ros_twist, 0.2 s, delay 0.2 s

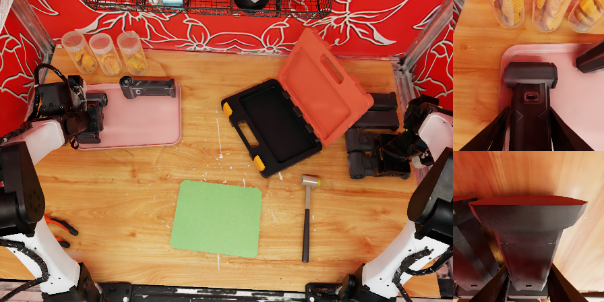R 333 -424 25, -1 11 -99, -100 4 1, 50. L 479 375 23, 60 2 -80, 5 -100 0, 60. Camera -2 -4 852, 41 -1 -91, 0 -100 2

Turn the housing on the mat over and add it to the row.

right_twist: {linear: {x: -0.005, y: -0.005, z: -0.005}, angular: {x: 0.05, y: 0.04, z: 0.00}}
right_gripper: {position: 0.064}
left_twist: {linear: {x: -0.005, y: -0.003, z: -0.005}, angular: {x: -0.01, y: 0.00, z: 0.00}}
left_gripper: {position: 0.019}
